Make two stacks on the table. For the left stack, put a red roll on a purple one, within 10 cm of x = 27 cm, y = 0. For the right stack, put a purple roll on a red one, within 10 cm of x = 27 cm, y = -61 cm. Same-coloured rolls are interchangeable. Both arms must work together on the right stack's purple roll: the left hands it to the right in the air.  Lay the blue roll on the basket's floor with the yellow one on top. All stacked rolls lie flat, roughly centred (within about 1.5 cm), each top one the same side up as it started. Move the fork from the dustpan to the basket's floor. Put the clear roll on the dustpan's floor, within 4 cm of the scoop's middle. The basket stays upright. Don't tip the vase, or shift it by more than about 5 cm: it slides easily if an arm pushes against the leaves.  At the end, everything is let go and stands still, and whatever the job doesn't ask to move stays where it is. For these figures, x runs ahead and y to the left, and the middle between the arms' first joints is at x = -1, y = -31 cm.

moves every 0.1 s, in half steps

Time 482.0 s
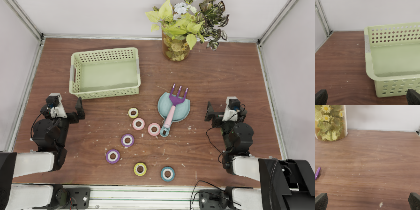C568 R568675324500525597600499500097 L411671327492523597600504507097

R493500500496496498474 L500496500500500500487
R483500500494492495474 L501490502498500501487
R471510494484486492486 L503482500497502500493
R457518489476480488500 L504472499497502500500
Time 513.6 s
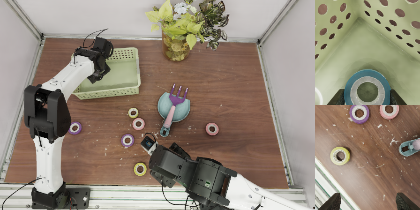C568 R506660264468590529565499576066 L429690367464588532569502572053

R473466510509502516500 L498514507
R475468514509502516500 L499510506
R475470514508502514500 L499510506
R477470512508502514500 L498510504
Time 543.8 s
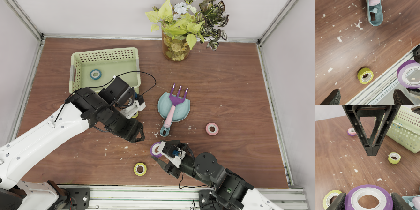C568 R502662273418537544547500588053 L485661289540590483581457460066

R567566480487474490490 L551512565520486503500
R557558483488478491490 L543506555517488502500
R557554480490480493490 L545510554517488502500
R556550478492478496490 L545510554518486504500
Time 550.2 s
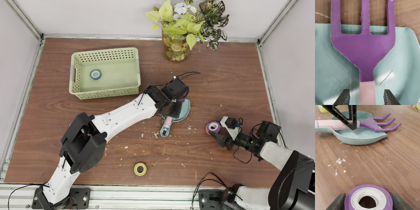C568 R561688301429543556562500579053 L520691323526594520593480470042

R500504497
R500504497
R500504497
R500504497
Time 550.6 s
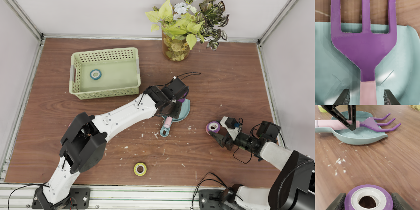C568 R561688301429543556562500579053 L519691323526594520593481470042

R500504497
R500504497
hold
hold
R502508496497500500509
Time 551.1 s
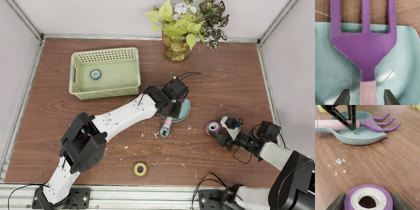C568 R561688301429543556562500578053 L519691323526594520593481469042

R505512494
R504512495
R502516493
R504522492
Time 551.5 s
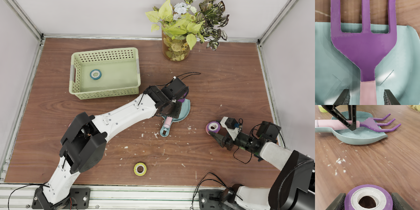C568 R561688301429542556562500579053 L519691323526594520593481469042

R504522492
R504524492
R504524492495500496500
R504524492493500498500
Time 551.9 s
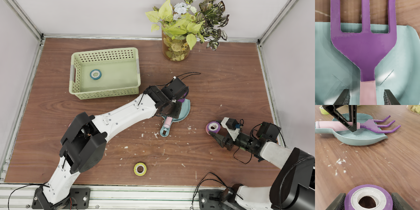C568 R561688301428540556561499579053 L520691323526594520593480469042

R504524492492500496500
R504524492492500496500
R504524492492500496500
R504524492492500496500
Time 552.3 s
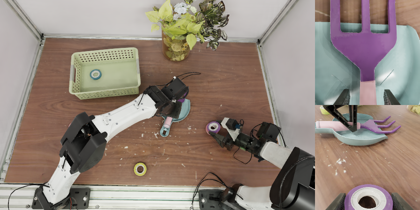C568 R561688301427539556561499579053 L520691323526594520593480469042

R504524492492500496500
R504524492492502496500
R504524492490502497500
R504524492490502497514
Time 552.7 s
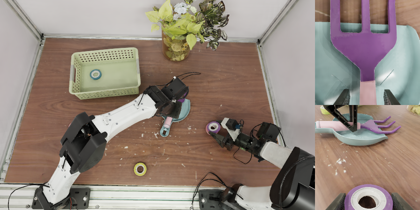C568 R561689300428541556561499579056 L520691323526594520593480469042

R504524492489502496500
R501512494494500499494
R498494501502498503487
R498488504506498505493
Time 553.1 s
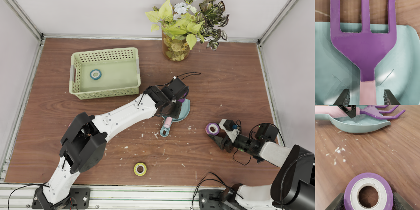C568 R562693299430547554562501578054 L520691323526594520593480469042

R496488505506498505500
R498486507506498505500
R498486507506498505500
R498488507506498505500
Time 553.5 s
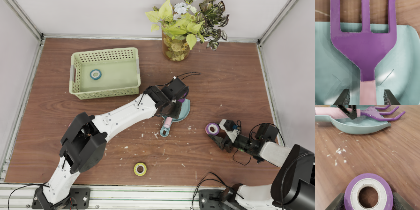C568 R561692299430545555562502579054 L520691322526595520593480469042

R499490506
R501494504
R502496503
hold
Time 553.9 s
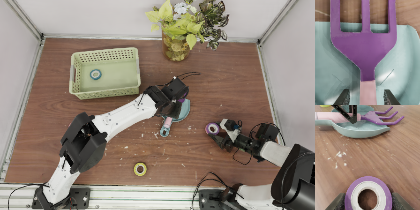C568 R561691299429543555561501579054 L519691322526595519593481469042

hold
hold
hold
R500502500499500498521 L501500502502500499460
R500502500499500498521 L501500502502500499460
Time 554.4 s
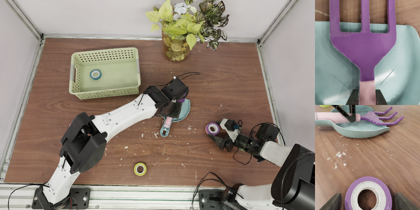C568 R561691299429543555561501579069 L520691322526595519593480469020

R500502500499500498511 L501500502502500499480
L501500502500500500481
L501500502500500500481
L500500500500500500481
R500496500 L501492502
R500492500 L501482502
R500484500 L501468502
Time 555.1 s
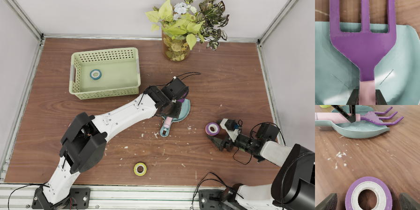C568 R561691299428543555561502579074 L519691322526595519593481469020

R501476502 L501456502
R501470502 L500442503
R502468499 L497436502502502499490
R500468497 L474426505500512500490
